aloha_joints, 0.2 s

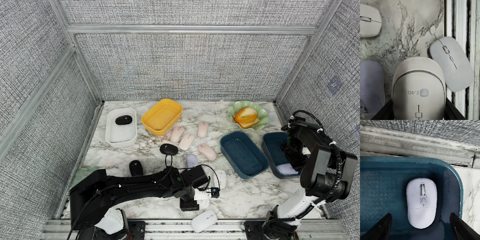R joints -20 99 70 -60 19 62, 272 -466 81, -10 -32 -94, -99 -10 14, 77. L joints -67 86 53 -37 8 23, 101 2 74, 0 -35 -93, -100 3 -1, 58. Camera -130 69 881, 63 -1 -77, 0 -100 1
[-1.171, 1.506, 0.924, -0.643, 0.148, 0.396, 0.63, -0.352, 1.735, 1.226, -1.038, 0.337, 1.080, 0.83]

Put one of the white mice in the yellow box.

[-1.169, 1.466, 0.983, -0.769, 0.145, 0.400, 0.41, -0.353, 1.692, 1.287, -1.155, 0.338, 1.078, 0.84]
